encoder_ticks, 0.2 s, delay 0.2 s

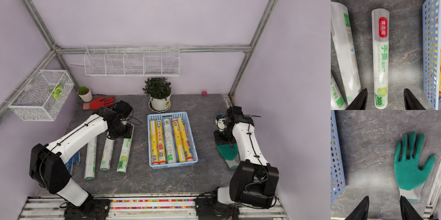R joints -13 82 66 -64 -4 -19, 277 -354 141, 20 3 -98, 10 -99 -1, 46. L joints -30 94 82 -65 -7 -28, 309 151 159, 24 -1 -97, -3 -100 0, 55. Camera -114 -61 879, 63 -1 -77, -1 -100 0
1903,2976,2800,1324,2005,1833,46,1707,3116,2977,1312,1972,1734,55

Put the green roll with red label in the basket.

1903,2976,2800,1324,2005,1833,46,1735,3104,2954,1322,1981,1768,55
